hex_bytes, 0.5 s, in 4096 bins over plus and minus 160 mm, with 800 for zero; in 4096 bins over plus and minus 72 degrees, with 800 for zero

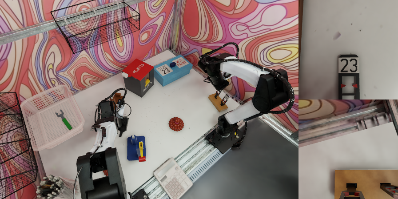R 398 669 565, 53 82 20, 35 0 -94, 27. L -158 736 380, 9 86 51, 98 2 -20, 51. Camera 805, -1 81 58, 100 1 0

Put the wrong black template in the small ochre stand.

7F87FF7F4800800800FFF7507F78138077ED7DD73D
